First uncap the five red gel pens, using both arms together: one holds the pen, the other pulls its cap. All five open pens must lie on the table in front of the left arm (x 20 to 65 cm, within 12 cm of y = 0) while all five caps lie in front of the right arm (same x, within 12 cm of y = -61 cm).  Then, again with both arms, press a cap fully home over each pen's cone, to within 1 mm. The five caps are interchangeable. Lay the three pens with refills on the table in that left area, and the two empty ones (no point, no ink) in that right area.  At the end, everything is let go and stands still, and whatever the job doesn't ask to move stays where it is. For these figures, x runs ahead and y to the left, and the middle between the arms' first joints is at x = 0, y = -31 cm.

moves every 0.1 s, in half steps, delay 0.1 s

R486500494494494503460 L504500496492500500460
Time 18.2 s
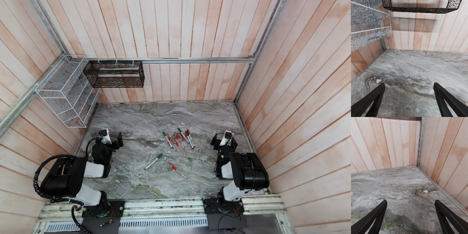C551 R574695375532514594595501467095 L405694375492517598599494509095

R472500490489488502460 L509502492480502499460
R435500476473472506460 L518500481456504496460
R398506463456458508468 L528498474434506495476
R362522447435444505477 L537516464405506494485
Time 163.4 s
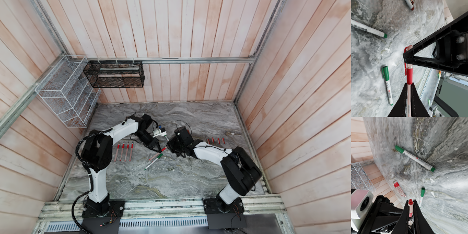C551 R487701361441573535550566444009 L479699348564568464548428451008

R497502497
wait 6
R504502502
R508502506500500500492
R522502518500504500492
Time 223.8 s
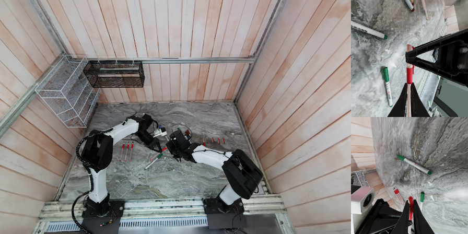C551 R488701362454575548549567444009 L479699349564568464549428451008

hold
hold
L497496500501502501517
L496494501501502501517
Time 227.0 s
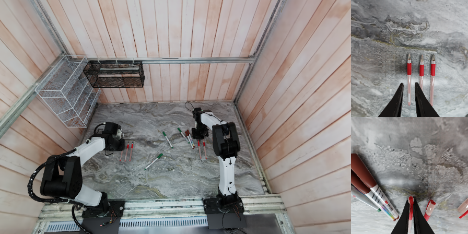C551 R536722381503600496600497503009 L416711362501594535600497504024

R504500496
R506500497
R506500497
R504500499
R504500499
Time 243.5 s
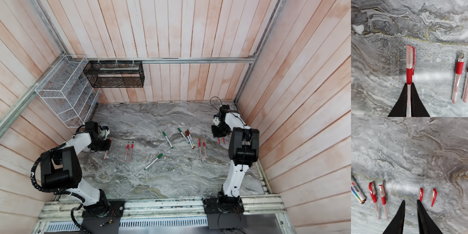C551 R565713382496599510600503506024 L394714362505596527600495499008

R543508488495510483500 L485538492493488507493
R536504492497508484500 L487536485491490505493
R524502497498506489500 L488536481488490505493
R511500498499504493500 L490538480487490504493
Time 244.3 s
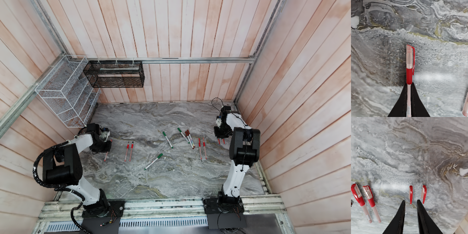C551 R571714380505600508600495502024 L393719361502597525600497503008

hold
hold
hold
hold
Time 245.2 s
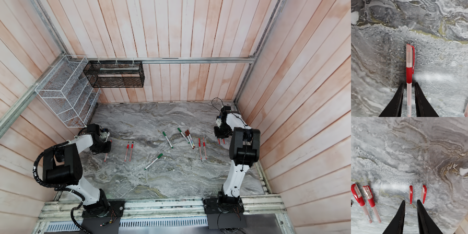C551 R571714380505600508600495502024 L392719361501597526600498505023

L501446504511500503500
L501436504507500502500
L521442502
L541446506506502500500
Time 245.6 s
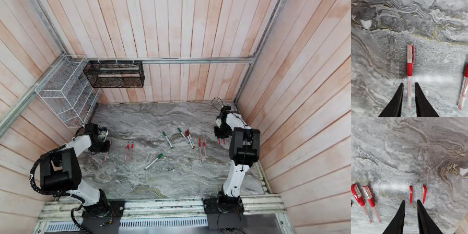C551 R571714380505600508600495502024 L392714361500596529600498505024

L585460507507502499500
L621470506509502498500
L637480502509498495500
L635490497509494495500
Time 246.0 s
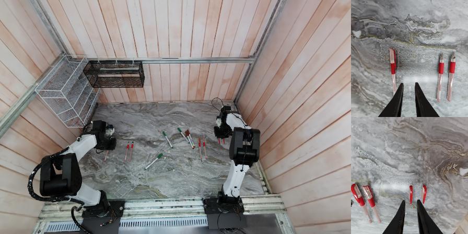C551 R571714380505600508600495502024 L407709362502595531600498500024

L596502502509490495500
L565510506509488498500
L528506510509488498500
L509502510506490500500
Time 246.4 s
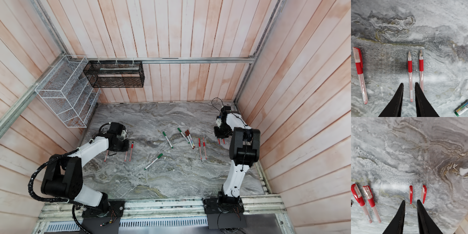C551 R571714380505600508600495502024 L423711360504594533600496500024

L502500509504494502500
L503500506
L504500504
L504500502
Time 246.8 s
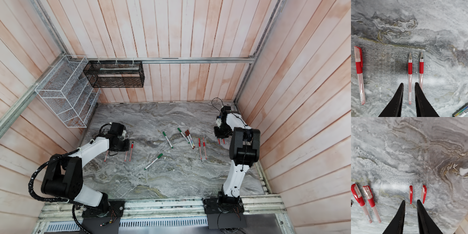C551 R571714380505600508600495502024 L423711361503594535600495504024

L504500502
hold
hold
hold
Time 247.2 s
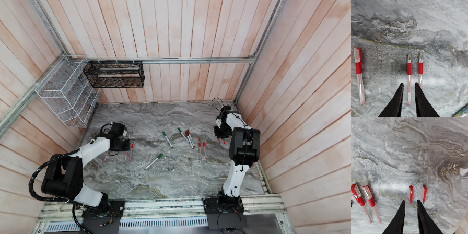C551 R571714380505600508600495502024 L424711362502594535600496504024

hold
R500510500497500500500 L500510500497502500500
R501520499494500500500 L503520500494502500500
R501534499490502501500 L503532500490502501500
R501546499487502501500 L501540499486502502500
R501542501490500501500 L503534500487502501500
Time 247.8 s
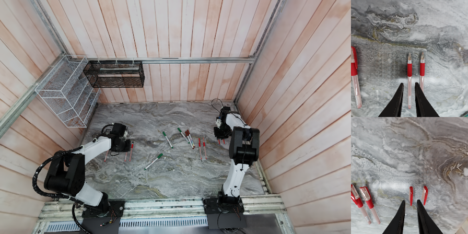C551 R571717380504600505600496502024 L423715361501595531600497504024

R503532506493500501500 L504524504490502501500
R501516510 L504508510
R502508511 L504500513
R502502511 L504500507
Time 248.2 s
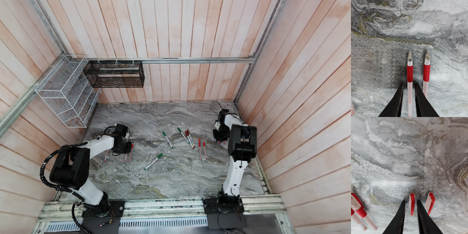C551 R570722379504600500600496502024 L423720361500597526600498504024

R502500511 L503500506
R502500511 L503500506
R502500511 L503500506
R501500510 L501500504
R501500507
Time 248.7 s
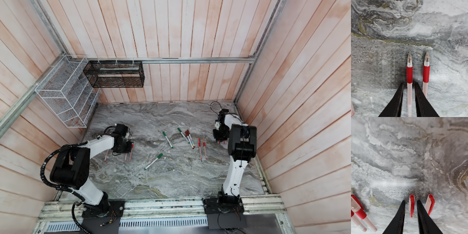C551 R571723379504600500600496502024 L424720361500597526600498504024

hold
hold
hold
hold
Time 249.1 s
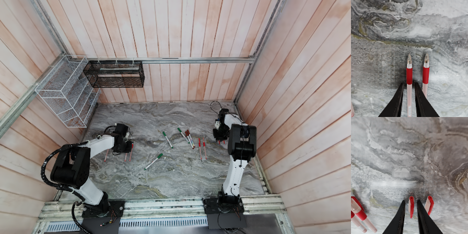C551 R571723380504600501600496502024 L424720362500597526600498504024

R499500499499500499477 L501500499499500499477
R499500499499500499477 L503500497499500499477
R499500499499500499491 L500500497499500501491
R500500497499500499492 L500500497499500501493
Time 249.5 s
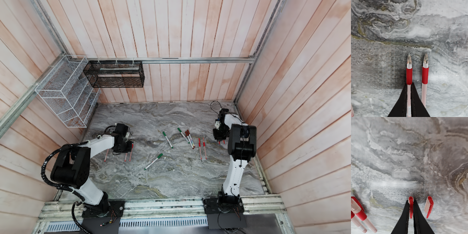C551 R571723380504600501600496502009 L424720362501597526600498504008

R500500497499500499492 L500500497499500501493
R501500499499500499492 L500500497499500501493
R503490497501500499492 L499490499503500500493
R503480497504500499492 L499480499504500499493
R501472499507500499492 L499472499509500498493
R500462500510500499492 L499462499511500498493
R499434499510500499492 L501434501513500496493
R499406499507500499492 L503414500511500498493
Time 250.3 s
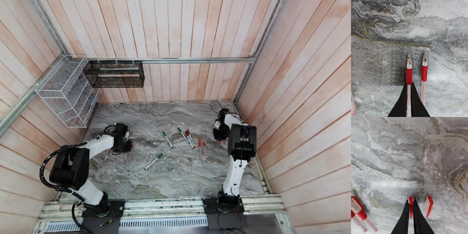C551 R571722380504600501600496502009 L424717362501596527600498504008

R479394495507508505492 L523404495506510489493
R459392494505516512492 L543398496505518482493
R415418478503532527492 L586422481499538466493
R371442471499544541492 L623446466492554453493
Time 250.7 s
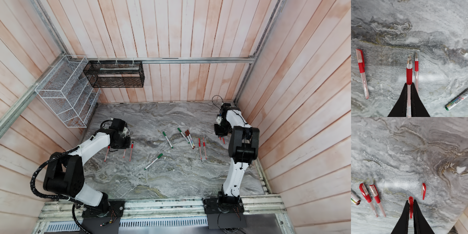C551 R569710381502600504600498497009 L427705362506595530600494500008

R337462467505558553492 L655468454483570440493
R322474465506566560492 L675474452478578431493
R319478470514572563492 L685480454471582429493
R318474490524576565492 L686482449465584429493
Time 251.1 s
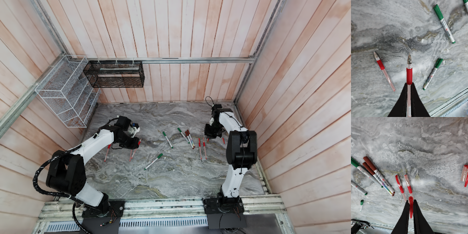C551 R546706375483598504595518473009 L447701357537592513590468471008

R319470503534576564492 L671476450462578434493
R318464517541576566492 L653470448462570440493
R328460524544572560492 L607468454470552452493
R340454529548568556492 L570468458476534465493
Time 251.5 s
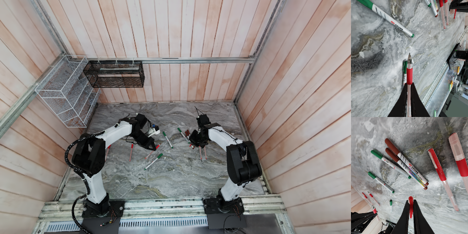C551 R520708368465591520574541447009 L472703353558578478562440450008

R371448528543556545492 L534468466483518475493
R400442524538546536492 L518470478490510483493
R441438530531534526492 L512476484492506485493
R469444528526524520492 L510480488494504487493
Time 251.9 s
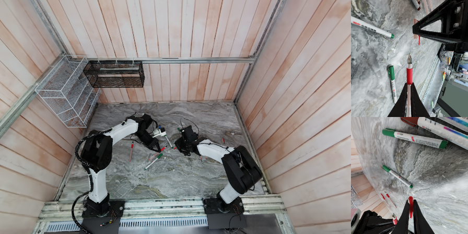C551 R500708365458582537555556439009 L477701350561572467552432448008

R487454525521516514492 L510484491495502488493
R495460521519510509492 L509484492496500490493
R495464515518506508492 L509486495498500491493
R492466512518502508492 L504490496497500494493
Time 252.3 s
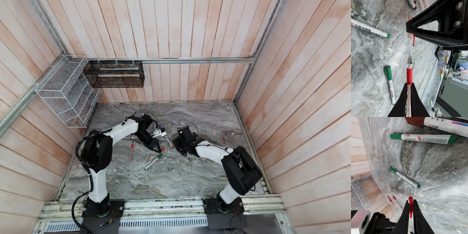C551 R498706367458580543549560436009 L478700349563569465549430449008

R492466512518502508492 L503492497
R492466512518502508492 L501496499
R494468511515500508492
R494476511511500506492
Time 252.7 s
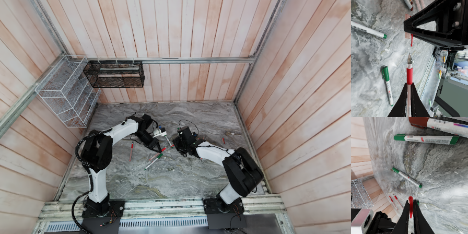C551 R498704367457577547547563438009 L479699348564568464548428450008

R497490506506500503492
R500500503
hold
hold
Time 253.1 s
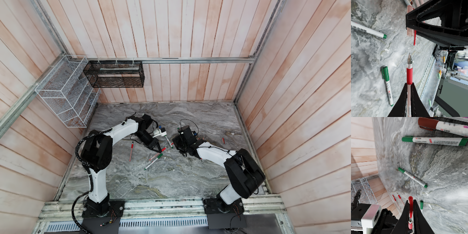C551 R497701369456574550545567441009 L479699348564567464547428450008

hold
R496502496
R492502494499496499492
R481502485499492499492
R471502477499490499492
R466502471499488499492
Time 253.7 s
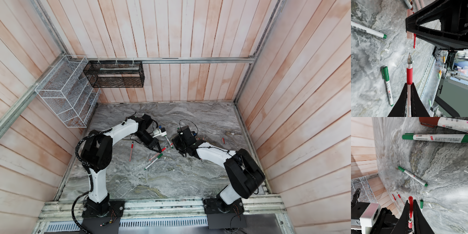C551 R496701367455574549546567442009 L479699348565567464547428450008

R465502470499488499492
R466502471499492499492
R463504469497494500492
R462504467496496501492
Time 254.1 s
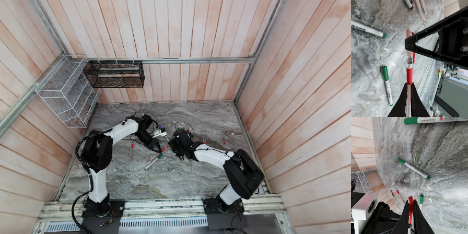C551 R491701363453574548550567445009 L479699348564567464548428450008

R459504464494494503492
R455506460491490505492 L501500504
R450508454491484508492 L501500504
R459510461490482507492
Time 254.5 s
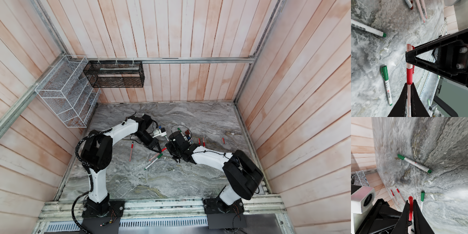C551 R487701361454574549548567444009 L478699348564567463548427451008

R459510464490482507492 L501500504
R461508466491480505492 L503500506
R462508467493480507492 L503500506
R462508467493480507492 L503500506
R462508467491480505492 L503500506
R463508469491482505492 L503500506
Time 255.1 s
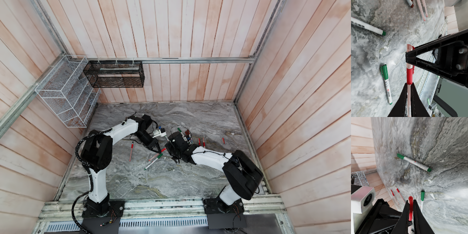C551 R487701360454574549548567443009 L478699347564568463548427451008

R470508473491482505492 L503498506
R484502485494486503493 L504496504
R499500496497490500493 L507496505
R503498500497490500493 L507496505
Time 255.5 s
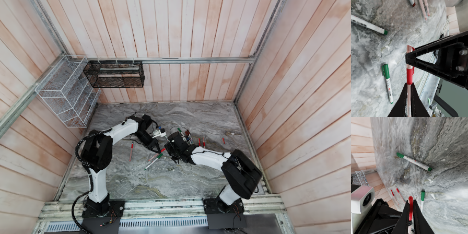C551 R486702360454574549547567443009 L478699347563569463549428451008

R507498502499492499493 L506496503
R506498500497492500493 L504496502
R503500497496492498493 L501496499
R502500496494492500493 L500496497
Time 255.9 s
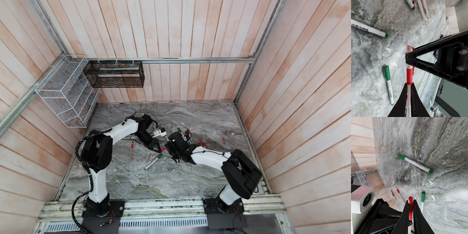C551 R487701361454574550548568444009 L478699348564569464549429449008

R502500493494492500492 L500496494
R502500493494492500492 L500496494
R502500493494492500492 L500496494
R502500493494494500492 L499496496
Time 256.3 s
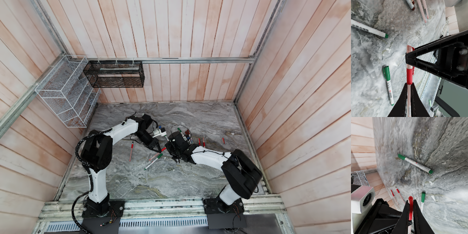C551 R487701361454574550548568445009 L478699349564568465549429450008

R502500493496494498492 L499498496
R500502494 L499498496
R500502494 L499498496
R500502494 L499498496
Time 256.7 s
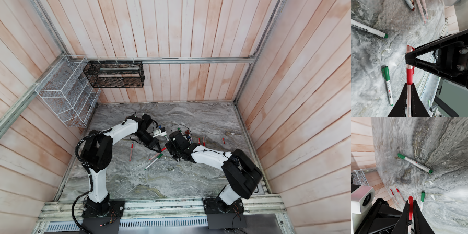C551 R487701361453574548549567444009 L479699348564568464549428451008

R500502494
R500502494
R502502496
R504500496499500499517
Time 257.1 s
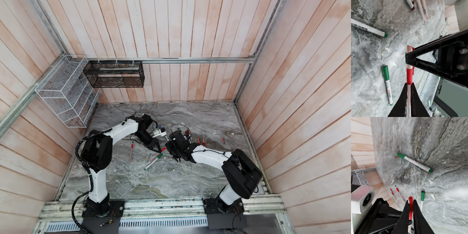C551 R487701361453574547550567444009 L478699348564568464549428451008

R506498497500500500517
R524488497500502500513
R553472517504512499500 L495504494494496505493
R584466527505516493500 L489506494491494508493
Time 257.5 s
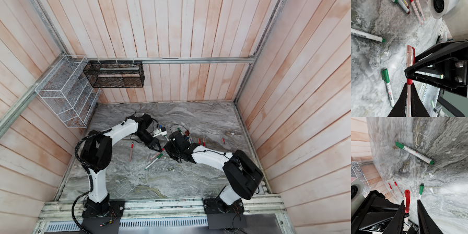C551 R484700356447575539554566448025 L480698349566567466544429446008

R604470538503518489500 L485508495492492510493
R631486549497508479500 L456510499498484515493
R646498554492498470500 L428512504502474520493
R664502562489486461500 L382514513510460532493
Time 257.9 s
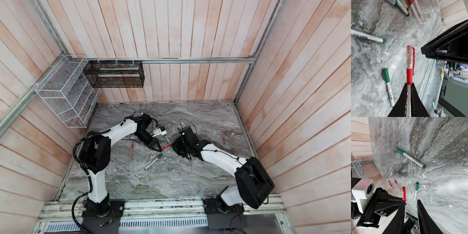C551 R497695358447577535557563448025 L478697349567567468545429446008

R671504561488474454500 L351518527518450540493
R677518552484464447500 L330524533520442549493
R684532538482458441500 L323530537520440555493
R688534529482456438500 L319534535516438559493
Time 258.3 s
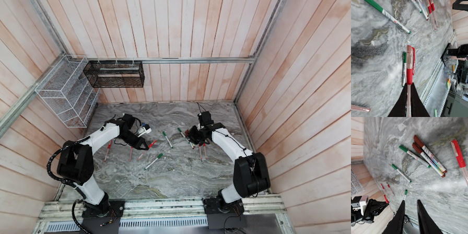C551 R520692369455585525572552454025 L457695351563577492565441452008

R693532525485454436500 L316536535513438561493
R698544525486452431500 L310536532508436563493
R706556524488452427500 L307536529504436564493
R709584521489454426500 L310552526501436564493
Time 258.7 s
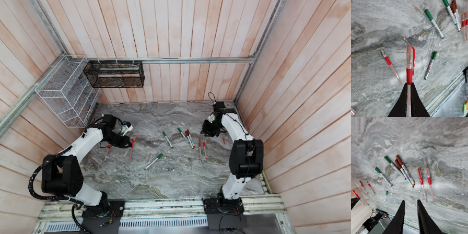C551 R543693376468594514590535474025 L432696357543589517588463469008

R711602524492456426500 L312566522497438562493
R687604522495464432500 L341590515495446554493
R664596526499470439500 L368602515494454546493
R622568521501484450500 L412608510491468535493
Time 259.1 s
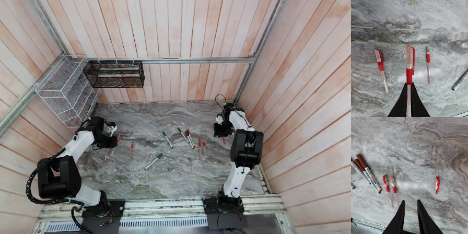C551 R565706379486599508599514497025 L409703360516595527599485493008

R591550511501494459500 L440602508493478525493
R572536499497504467500 L457576506496482520493
R564532493493510471500 L464556505498484515493
R560528492493514474500 L469540504497486514493
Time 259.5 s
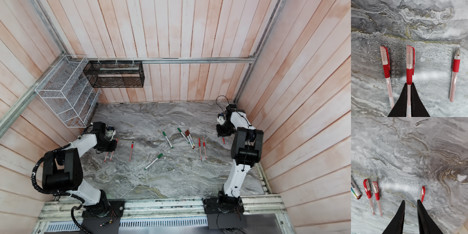C551 R571711382494599512599505509025 L404715361508596527600492498008

R559528490491516476500 L472532499495486513493
R557528489491518476500 L472530493491486511493
R557528489491518476500 L472532487488486511493
R553524487490518477500 L474532486488486511493
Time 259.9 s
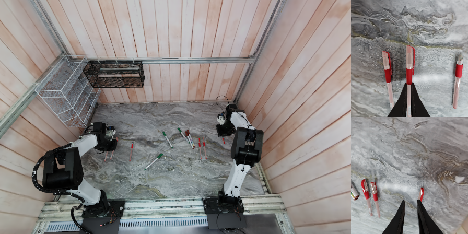C551 R572711383495599512599504510025 L403715363507595530600493498008

R544518489492514480500 L474530486488486511493
R533508492495510483500 L477524486490488509493
R522502494498506486500 L482514489494492508493
R513498496498502491500 L489508494497496506493
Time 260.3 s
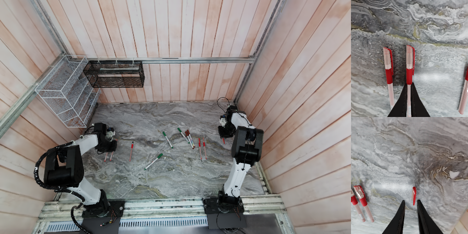C551 R577715381502600509600498504025 L401719362503596526600496503008

R507496499 L494504497
R503496500
R499496501
R499496501
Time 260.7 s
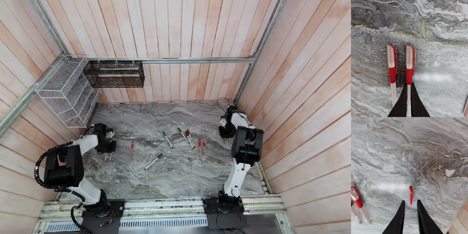C551 R579715381505600508600495502025 L400719362501597525600498505008

R499496501
R499496501
R497496503
R498496504
hold
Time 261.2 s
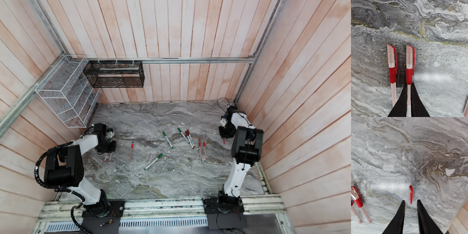C551 R579715381505600507600495503025 L400719362501597525600498505008

hold
hold
hold
L500490500503500500517
